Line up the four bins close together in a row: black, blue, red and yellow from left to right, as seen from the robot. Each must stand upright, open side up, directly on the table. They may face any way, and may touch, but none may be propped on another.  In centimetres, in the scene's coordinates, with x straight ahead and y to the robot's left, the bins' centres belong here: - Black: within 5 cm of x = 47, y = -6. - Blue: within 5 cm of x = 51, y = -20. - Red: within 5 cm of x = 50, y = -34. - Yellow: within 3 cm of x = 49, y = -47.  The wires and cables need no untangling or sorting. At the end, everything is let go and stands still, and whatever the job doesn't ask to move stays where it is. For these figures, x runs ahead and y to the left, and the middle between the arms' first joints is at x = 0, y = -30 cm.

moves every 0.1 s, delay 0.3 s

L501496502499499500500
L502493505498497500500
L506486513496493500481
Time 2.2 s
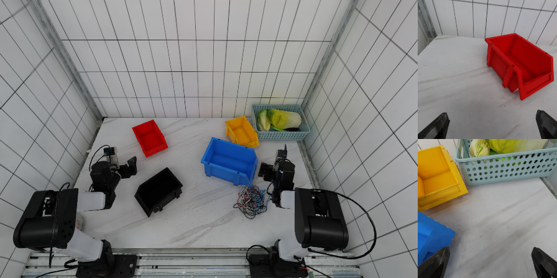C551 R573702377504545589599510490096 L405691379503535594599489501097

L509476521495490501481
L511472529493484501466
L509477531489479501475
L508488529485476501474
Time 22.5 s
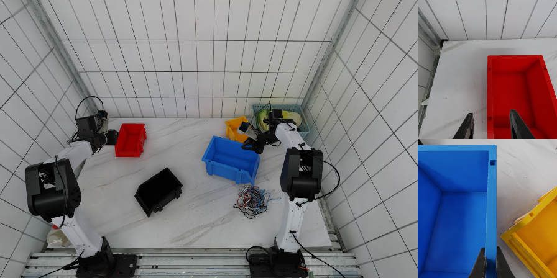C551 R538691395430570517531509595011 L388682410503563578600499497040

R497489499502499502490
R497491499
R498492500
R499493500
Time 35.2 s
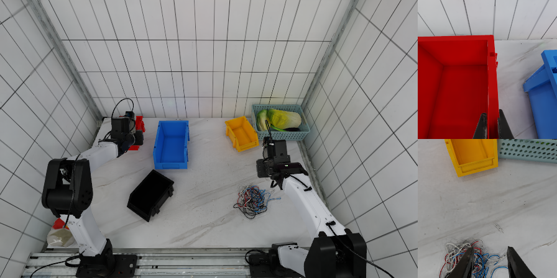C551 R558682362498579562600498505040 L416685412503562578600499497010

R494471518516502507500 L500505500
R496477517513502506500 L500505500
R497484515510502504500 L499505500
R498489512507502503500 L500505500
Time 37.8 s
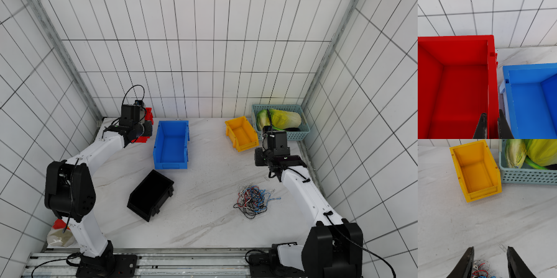C551 R554675374493571571600504506040 L431670412505564577600499494010

R489501512497494500500 L524483493503496499491
R488503510497494500500 L524486495503496500491
R488504511496494500500 L526490495502496500491
R486505516496494499500 L534492495502496500491
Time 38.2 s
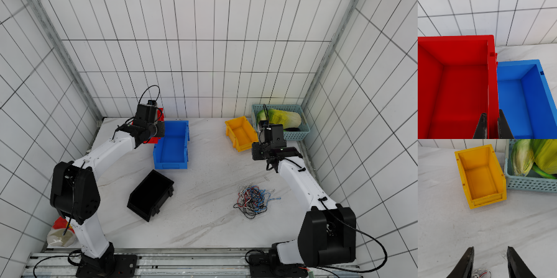C551 R552674380490571569599504511040 L446667408506564577600499492010

R488505511496494499500 L527496496501497500491
R488506510496494500500 L528498495500497501491
R489506510495494500500 L527498495500496501491
R487506515495494500500 L533496495501495501491
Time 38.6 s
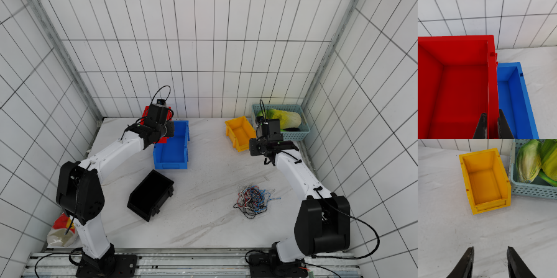C551 R550675385488572568599504514040 L456664406506562578600499493010

R489506510495495500500 L524496495501496501491
R488508509495494500500 L527497494500497501491
R487508510495494499500 L527498494500496501491
R486508514495493499500 L533496495501496501491
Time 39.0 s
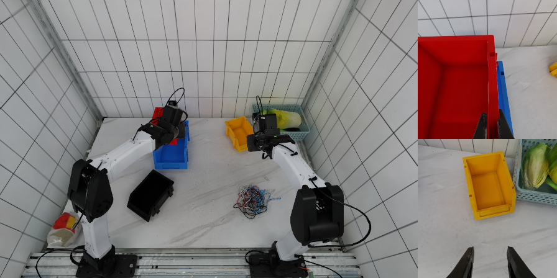C551 R548675390485574566598504517040 L467664405506562578600499493010

R488508509495494500500 L523498495500496502491
R488510508495494500500 L526499492500497502491
R488510509495494500500 L526499493500496502491
R486511514495494500500 L533498493500496502491
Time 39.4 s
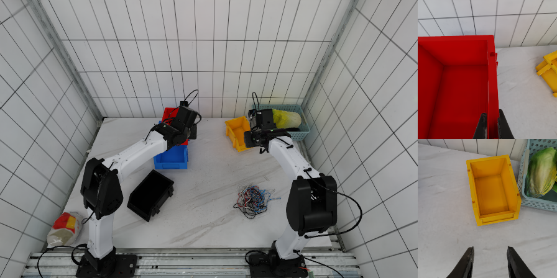C551 R545676395484575564598503521040 L479664404507562578600498493010

R488510509495494500500 L523500494500496502491
R488511508495494500500 L525502491499497503491
R487512509494494500500 L524503490499496503491
R486512513495494500500 L529500492500496503491
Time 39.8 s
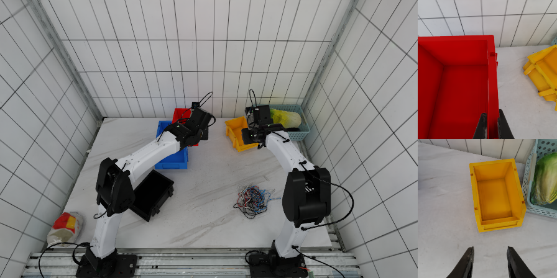C551 R543677400482576562597504524040 L491663402507561579600497493010

R484517515494493499500 L530508490500496503491
R483520515493492499500 L529515487499497504491
R484521515493492499500 L515530488498497505491
R485521513493493500500 L503541491498496505491
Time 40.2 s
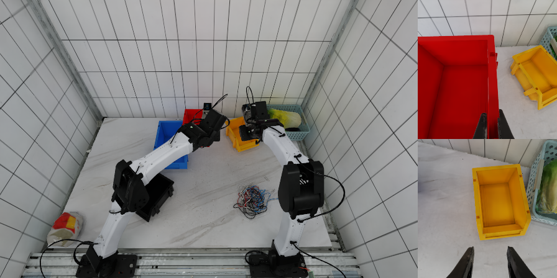C551 R541679405480577560596504528040 L502663401508561579600496493010

R488517505494494500500 L493533495499496505491
R489516502495495500500 L490526499502496502491
R490514501495495500500 L490515504506497498491
R489515504495495500500 L488517504506497497491
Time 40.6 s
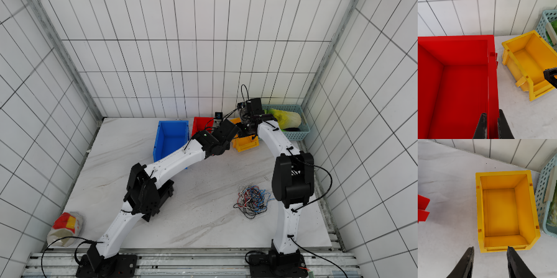C551 R538683412478579557595504532040 L510675396505565576600501492010

R491514502496496500500 L492500504507497496491
R491515499495496500500 L497490508509497494491
R491514498495496500500 L498485509509497493491
R491514499495496500500 L496491507508497495491
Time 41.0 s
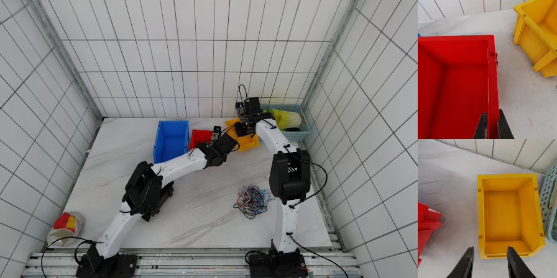C551 R536685414477580555594504534040 L507693394501568573600506493010

R492515499496497501500 L494493506506497497491
R492514498496497501500 L494491506506498497491
R492513498496497501500 L494490506506498497491
R493513498496497500500 L493493505505497498491
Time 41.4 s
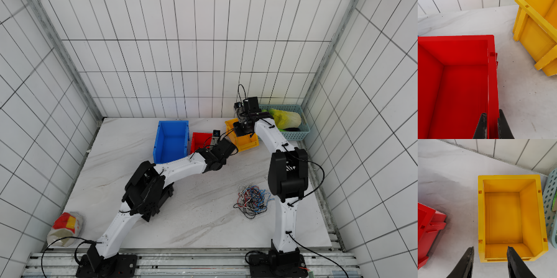C551 R536686416476580554593504535040 L508697394504566575600503493010

R492512499496497500500 L492494504503498499491
R492511498497497500500 L492495502
R493510498497497500500 L492498502
R493512498496497500500 L491500501
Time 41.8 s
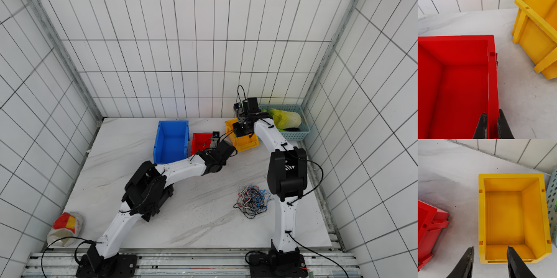C551 R535688416476581554593504536040 L508699395505563577600500493010

R493512498496497500500 L491500501
R493512498496498501500 L491501500
R494511496496498501500 L491501500
R494509496497498501500 L491501499
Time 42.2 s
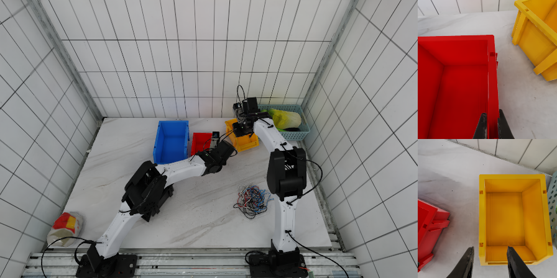C551 R535688416476581554593504536040 L508699396506562578600499494010

R494509496497498501500 L491501499
R494509496497498501500 L491501499
R494509496497498500500 L492501499
R496509497497498500500 L492501499
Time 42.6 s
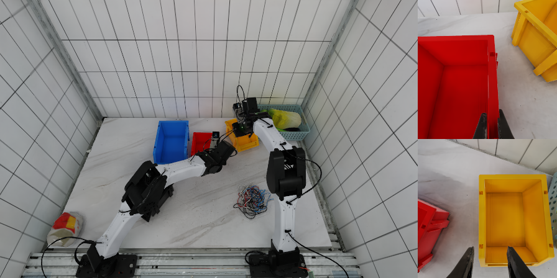C551 R535689417475581553593504536040 L508699396506561579600499494010

R498507497 L494501499
R500503498 L496501499
L498501498
R501498500 L499501498
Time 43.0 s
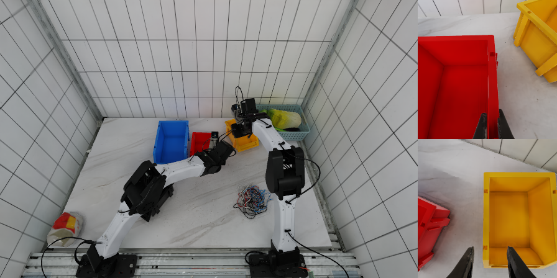C551 R533691416474582551592506538040 L507699396505561579600499494010

R501498501 L499501498
R501497501
R501497501
R501497501
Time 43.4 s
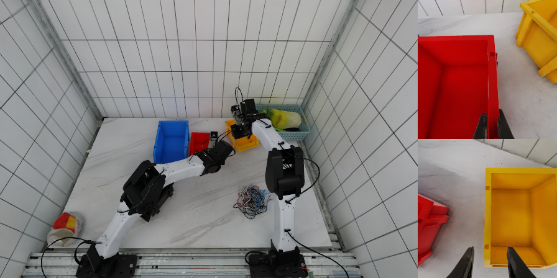C551 R533692416474583550592506538040 L506699396504561579600499495010

R501497501
R501498501
R501498501
R501498501
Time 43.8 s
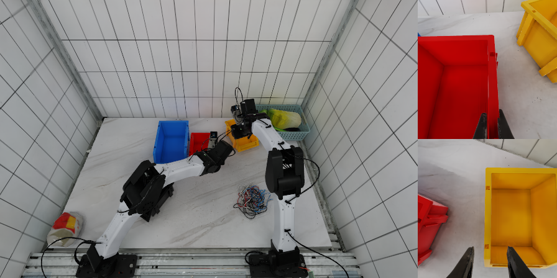C551 R533691415474583550592506538040 L506699396504562579600499495010

R500502502 L501499500500500501531
R498507504 L501498499500500501531
R496516508 L502492500500500500523
R494526513 L505484503502500498500
R494531514 L507476505504500497500
R494531513 L509469507505500495500
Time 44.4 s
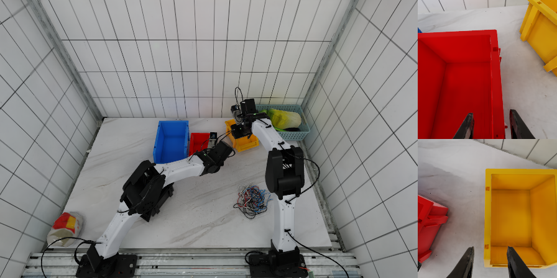C551 R533691416474583550592506538040 L505700395502564577600502495039

R495521510 L509456507505500495500
R495515508 L509443507505500494500
R496511505 L509447507506500494500
R497511502501501500494 L503443503506500494500
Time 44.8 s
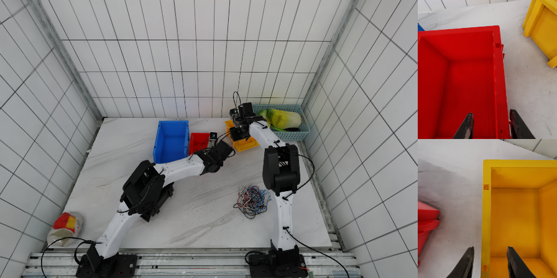C551 R532700419474583549592506538040 L504700394500566575600505495040

R497512500499501500494 L496444498505500495500
R498513499499501500491 L485448493504500496500
R498513498498501500494 L477450490505500495500
R498513498 L472457488505500495500
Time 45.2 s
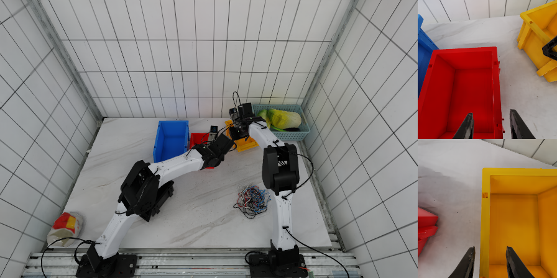C551 R532700421473582551592506539036 L504689394501565576600504495040

R498512498498501500493 L469469487504500495500
R499509498499501500493 L470477488504500495500
R500504499 L471482487504501494500
L484482495505501493500
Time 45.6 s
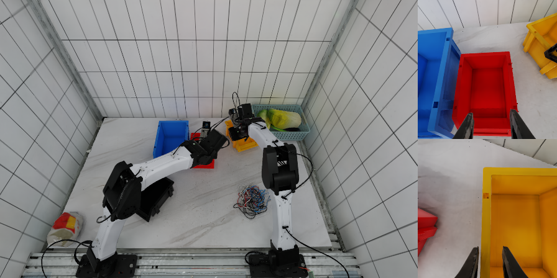C551 R531702421473582551592506539027 L495678389500565576600505495040

R502497502501501500490 L485482495506501492500
R501497501501501499490 L483483494507501492500
R501497501500500499495 L479487491506501493500
R501498500500500500487 L479487493507501493500
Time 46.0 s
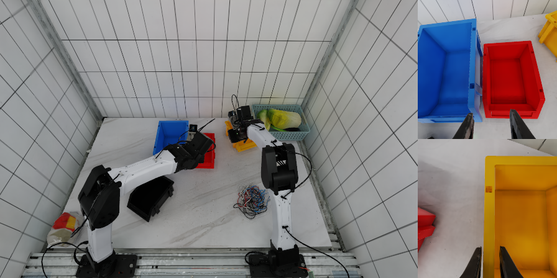C551 R531704420474582550592506538020 L483676383499566575600507496040

R501497500500500500488 L485487497508501492500
R500497500500500500491 L493489500507501492500
R500495500500500500491 L499490504506501492500
R500492500500500500491 L503490506506501492500
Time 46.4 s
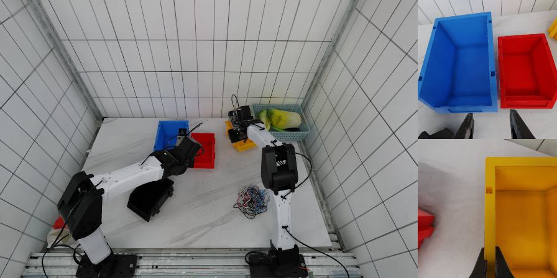C551 R531704420474582550592506538010 L473676377499566575600507496040

R500486500 L505490506506501493500
R500482500 L507488507506501493500
R500479501 L509486509507501493500
R500479502 L509486509506501493500
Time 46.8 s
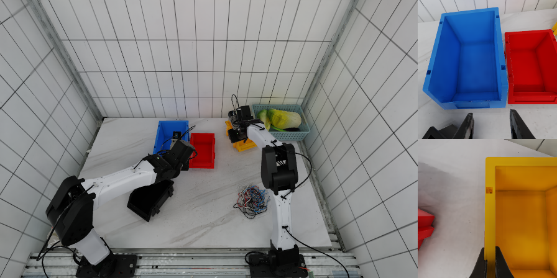C551 R531704420474583550592506538010 L468678375499566575600506496040

R500480502 L508486508506501494500
R500479502 L508486508506501494500
R500480502 L507487507505500494500
R500481502 L506490506504500495500
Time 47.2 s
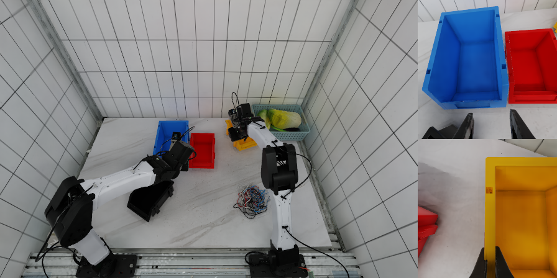C551 R531701420474583549592506538010 L469678375500566575600505495040

R500482502 L504495504502500497500
R500484502 L502497502
R500485502
R500486502
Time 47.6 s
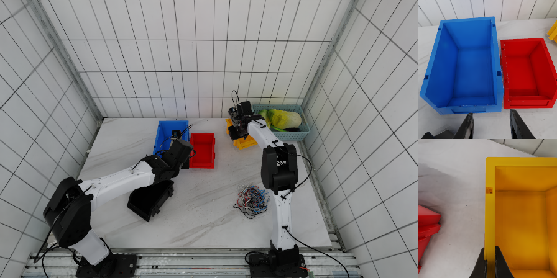C551 R531699420475584549592506538010 L470675376503563578600501495040

R500486503
R500485503503500501491
R500485503503500501491
R500486503503500501491
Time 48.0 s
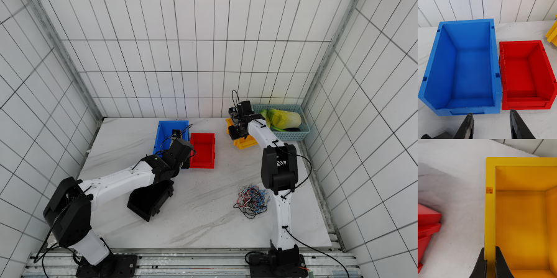C551 R531699419475584548592506538010 L470675377504562578600500495040

R500488502
R500490501
R500491501
R500491501
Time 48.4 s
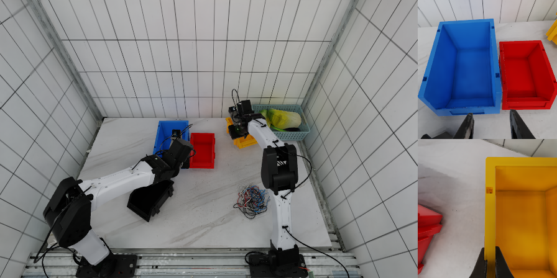C551 R531697420475583549592506538010 L470675377504562578600500495040

R500492501
R499493500
R499495500
R499498500
hold
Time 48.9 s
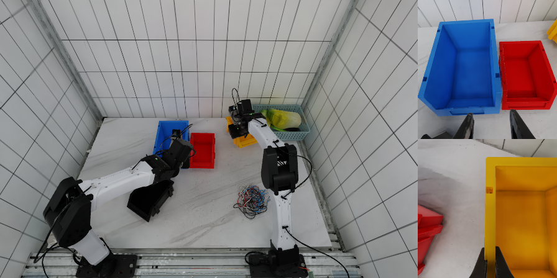C551 R531696420474583550592506538010 L470674377504562578600500495040

hold
R499502500
hold
hold
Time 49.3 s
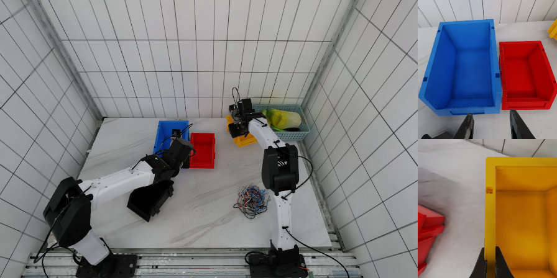C551 R531695420474582550592506538010 L470674377504562578600500495040

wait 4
R498502496500502499491 L496500497500502500500
R495502491500504499491 L492501495499503501500
R488502479500509499492 L480502486497508501500
R481502469500513499492 L470505479495513503500
R483499475501511499492 L475508480495512503500
R484497478503513499492 L477508480495515503500
R488499479504517499492 L478513477494518504500
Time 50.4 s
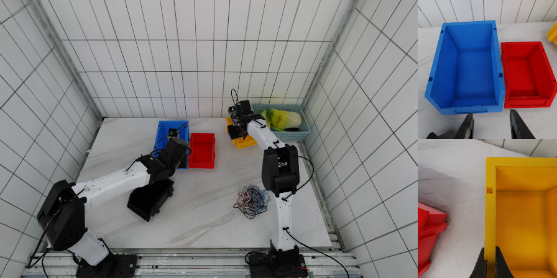C551 R529696416476583550594507534010 L466673375506563577600499493040

R489504471502520498492 L471518472492520504500
R494504480502516498492 L480514479494516503500
R493506483502514498492 L483514478494517503500
R497510485503514498492 L481519475493519504500
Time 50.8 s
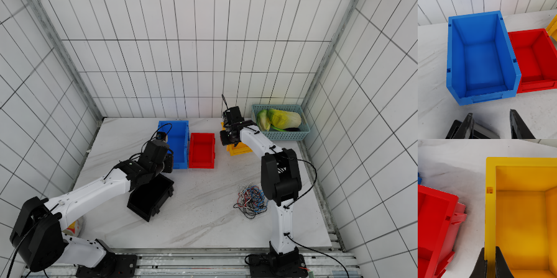C551 R522694407481583552597507524010 L456673370514566574598499482040

R498515481502515497492 L473525469491521505500
R500512485502512497492 L479520475493517504500
R500512491502509498492 L484521475493518503500
R504512496503508498492 L486524475493519503500
